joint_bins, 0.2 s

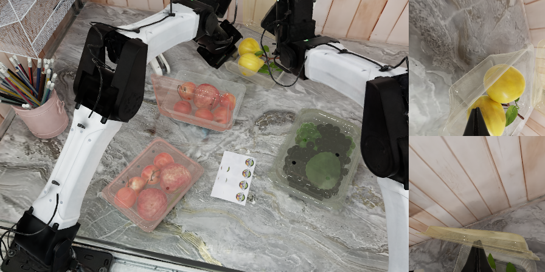R joints 29 134 105 8 23 37, 613 -51 170, 94 6 -34, -11 -89 -45, 0. L joints -20 146 127 -39 12 -68, 569 60 54, 43 -38 -82, 57 -60 57, 0. Camera -111 6 720, 53 10 -84, 19 -98 1

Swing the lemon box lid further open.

126 133 137 124 126 127 0 128 126 125 129 127 125 0
